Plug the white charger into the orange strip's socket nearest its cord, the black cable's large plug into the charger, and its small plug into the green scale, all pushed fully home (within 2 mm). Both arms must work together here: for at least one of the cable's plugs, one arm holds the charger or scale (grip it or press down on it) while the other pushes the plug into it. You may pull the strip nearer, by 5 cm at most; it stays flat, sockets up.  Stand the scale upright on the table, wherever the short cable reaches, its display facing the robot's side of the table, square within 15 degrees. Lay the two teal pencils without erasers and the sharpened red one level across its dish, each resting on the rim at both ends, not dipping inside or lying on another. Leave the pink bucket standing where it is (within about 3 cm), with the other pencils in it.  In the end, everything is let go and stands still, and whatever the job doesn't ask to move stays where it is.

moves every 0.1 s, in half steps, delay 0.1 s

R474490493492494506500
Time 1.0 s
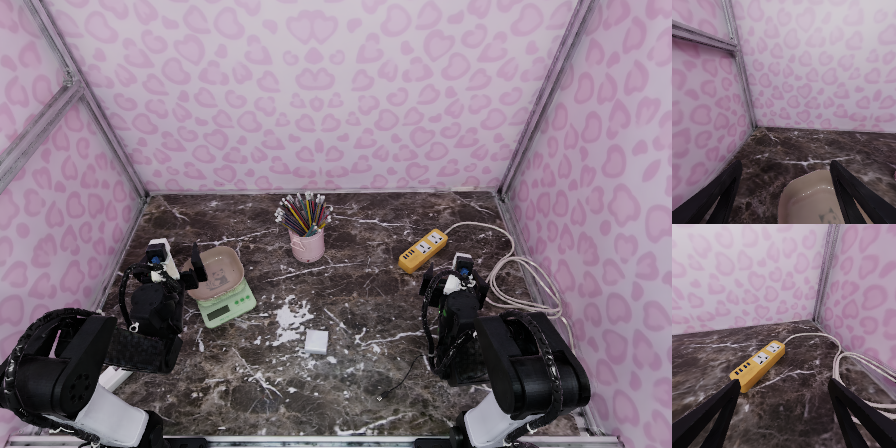C550 R565689373521513597598502479093 L406674379485496599599505515092

R445480485484486512500
R434468481482484516500
R427478479472484520500
R428508473456486519500
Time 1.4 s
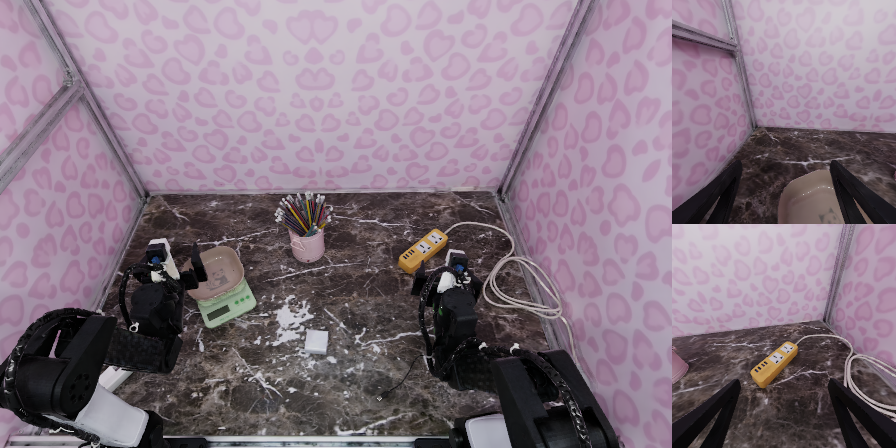C550 R557682371512515598599506487093 L406674379485496599599505515092

R443530474456490515500
R444534468454490513500
R440534463452492513500
R447520468462492513500
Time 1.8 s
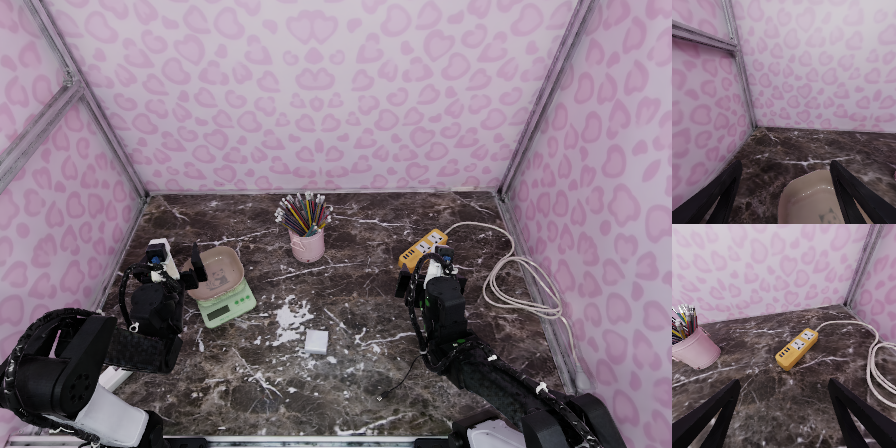C550 R546682368501533594599513495093 L406674379485496599599505515092

R444512468462494513500
R443518466459494512500
R449516471465494510500
R444514471462496510500
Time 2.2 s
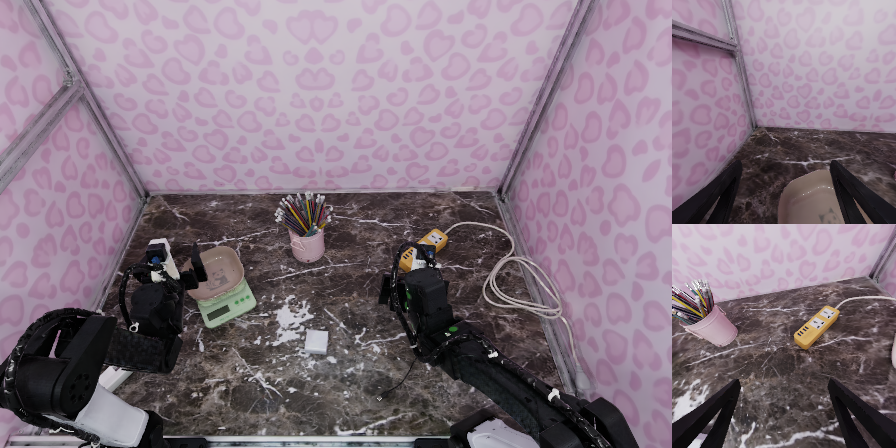C550 R534683363491551586598518500093 L406674379485496599599505515092

R437516466459496510500
R438508470463494509500
R437506468463496509500
R437512463461498508500
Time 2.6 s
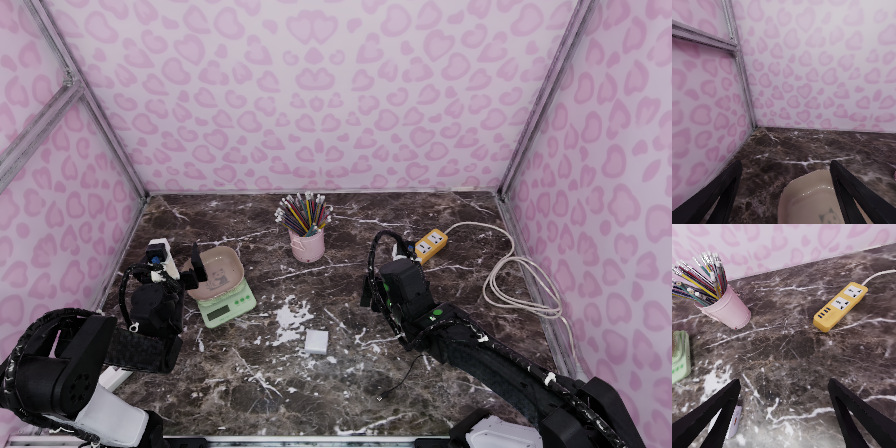C550 R524684360485564575598522500093 L406674379485496599599505515092

R432514462461498505500
R429514459461500505500
R429518459461502503500
R426518459460502501500
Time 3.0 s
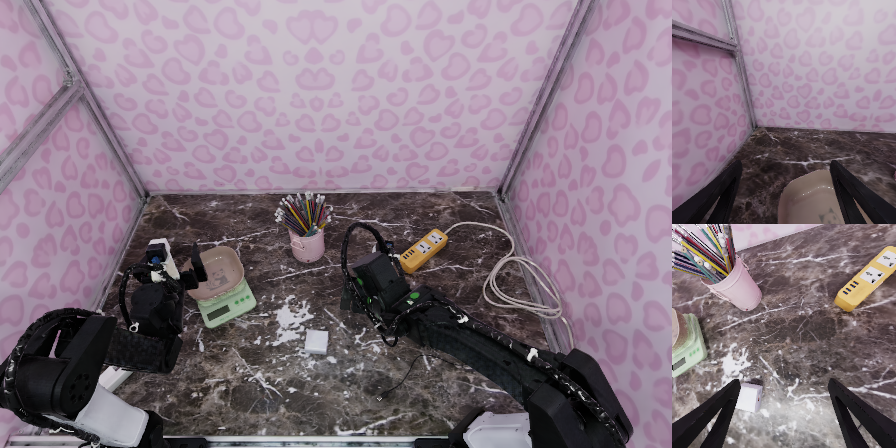C550 R513686356481575563597524500093 L406674379485496599599505515092

R426522459459502500500
R429524459458504498500
R436524458461504495500
R438532457455504492500
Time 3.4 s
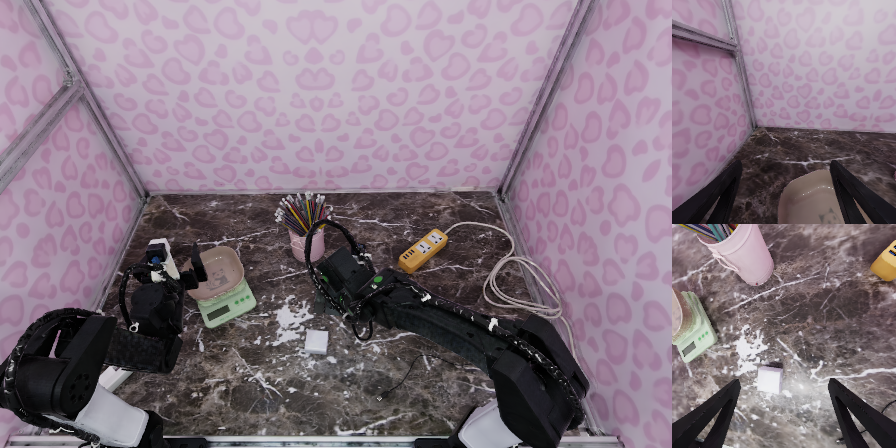C550 R499689352480586548597524497093 L406674379485496599599505515092

R442536456453506489500
R461530464461506490500
R474536464460506485500
R485538466461506483500
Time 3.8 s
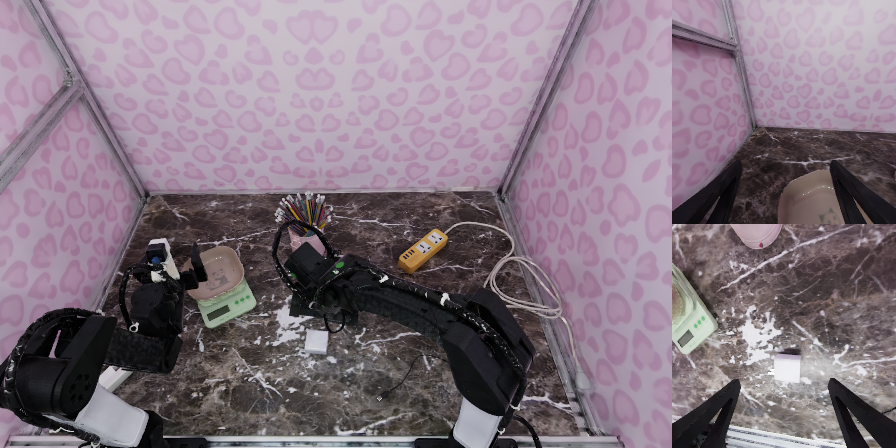C550 R489694348484594529598519491093 L406674379485496599599505515092

R486534473464504483500
R493538472468504482500
R505532471472504484500
R507526477478504485500
